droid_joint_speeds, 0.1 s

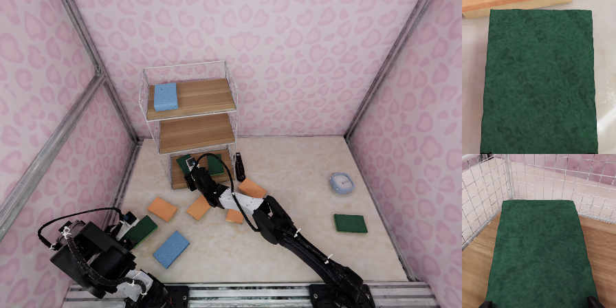R joints 51 168 139 7 17 6, 502 241 29, 78 51 -36, 55 -84 0, 58. L joints 58 88 44 -52 31 100, 185 436 45, 39 -34 -85, -65 -76 0, 55. Camera -113 57 894, 64 0 -77, -1 -100 -1

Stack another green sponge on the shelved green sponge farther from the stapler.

[0.00, -0.02, -0.04, 0.02, 0.00, 0.00, 0.81, -0.01, 0.01, 0.00, -0.01, 0.00, -0.01, 0.84]
